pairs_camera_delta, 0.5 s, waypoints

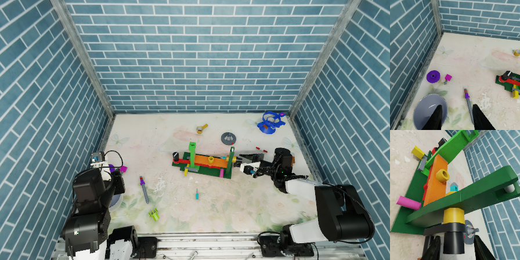R 213 139 889, -78 -20 59, 12 -98 -17, 40. L -286 147 666, -18 -32 93, 98 -16 13, 38. Camera 903, 1 -64 -77

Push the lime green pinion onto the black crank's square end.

R: position x=+1 y=+5 z=+1 rotation rx=-2.0 ry=-0.3 rz=+0.3 grip=-1 | L: position x=+0 y=+0 z=+0 rotation rx=+0.0 ry=+0.0 rz=-0.1 grip=+1
